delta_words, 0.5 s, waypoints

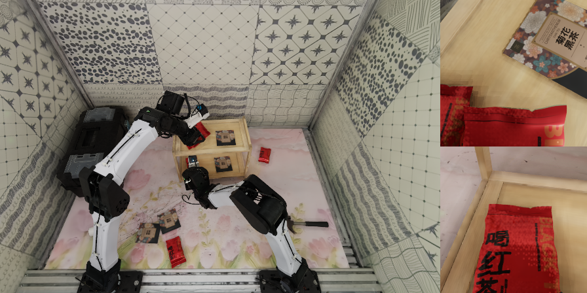R -102 831 519, -25 50 83, 96 1 28, 51. L -74 636 567, 56 75 36, 56 -1 -83, 54. Camera 882, 1 78 63, 100 -2 0

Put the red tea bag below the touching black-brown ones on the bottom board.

R left 10 down 12 away 17 tipnear 1 ccw 2 tipright 1 close 5 L left 15 up 20 near 13 cw 1 open 10
